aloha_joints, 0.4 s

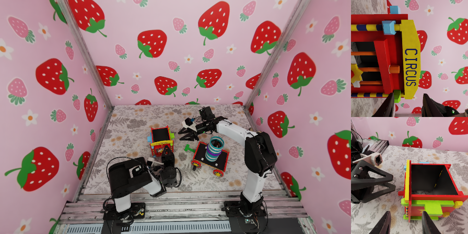R joints 26 109 82 -30 -64 -55, 328 14 189, -16 92 -35, 98 17 1, 41. L joints -67 103 23 80 -74 -89, 267 97 143, 99 14 0, 1 -1 100, 36. Camera -132 66 863, 67 -2 -74, -2 -100 1
[-1.170, 1.792, 0.404, 1.397, -1.297, -1.555, 0.38, 0.446, 1.905, 1.436, -0.524, -1.124, -0.955, 0.42]

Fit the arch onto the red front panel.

[-1.170, 1.769, 0.402, 1.386, -1.302, -1.557, 0.39, 0.446, 1.905, 1.436, -0.524, -1.124, -0.955, 0.42]
